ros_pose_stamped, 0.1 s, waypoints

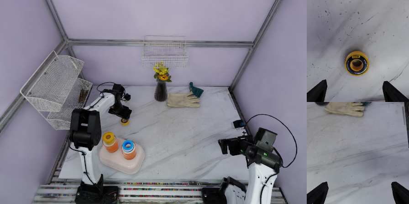R 207 -333 191, 69 12 -71, 17 -99 0, 95. L 426 234 81, 18 -7 -98, -41 -91 -1, 82. Camera -139 36 880, 65 0 -76, 1 -100 0
right_pose: {position: {x: 0.2075, y: -0.3334, z: 0.1906}, orientation: {x: -0.922, y: -0.080, z: -0.379, w: 0.031}}
right_gripper: {position: 0.0953}
left_pose: {position: {x: 0.4257, y: 0.2343, z: 0.0810}, orientation: {x: 0.973, y: -0.211, z: 0.097, w: 0.017}}
left_gripper: {position: 0.0821}

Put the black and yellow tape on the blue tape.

right_pose: {position: {x: 0.2074, y: -0.3329, z: 0.1911}, orientation: {x: -0.922, y: -0.080, z: -0.377, w: 0.032}}
right_gripper: {position: 0.0956}
left_pose: {position: {x: 0.4292, y: 0.2310, z: 0.0737}, orientation: {x: 0.973, y: -0.210, z: 0.094, w: 0.022}}
left_gripper: {position: 0.0819}
